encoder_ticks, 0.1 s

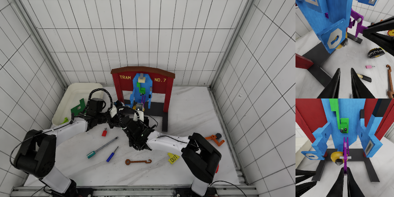R joints 55 100 64 -1 55 33, 360 -27 174, 94 -10 -34, -11 -99 -2, 6. L joints -19 95 56 -4 38 24, 368 72 129, 35 -77 -53, -89 -46 8, 24. Camera -120 -62 880, 64 0 -76, 0 -100 0
2679,3181,2772,2038,2678,2423,6,1835,3125,2689,2002,2480,2327,24

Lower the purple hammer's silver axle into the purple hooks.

2677,3183,2767,2054,2680,2413,0,1835,3125,2689,2001,2480,2327,24
